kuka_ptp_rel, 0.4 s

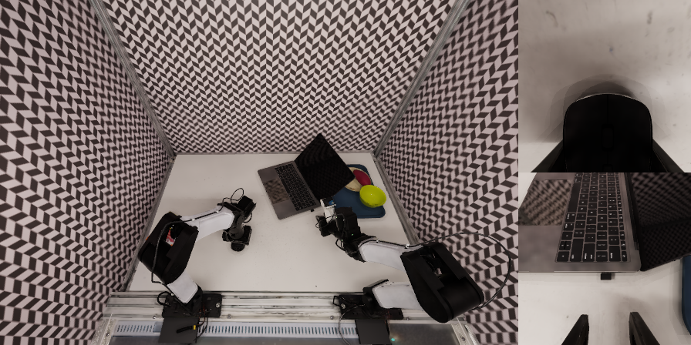R joints 21 79 19 24 0 1, 317 -188 55, 75 27 -60, 34 -94 0, 32. L joints -33 96 52 -43 -1 -23, 234 158 16, 5 -1 -100, -17 -99 0, 58. Camera -105 48 874, 63 3 -78, 1 -100 -3

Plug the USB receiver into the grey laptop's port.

R: PTP_REL {A1 -0.07, A2 -0.24, A3 -0.02, A4 -0.32, A5 -0.03, A6 -0.07}
R: GRIP(32.2)
L: PTP_REL {A1 0.02, A2 -0.10, A3 0.90, A4 -1.41, A5 0.11, A6 0.00}
L: GRIP(84.2)
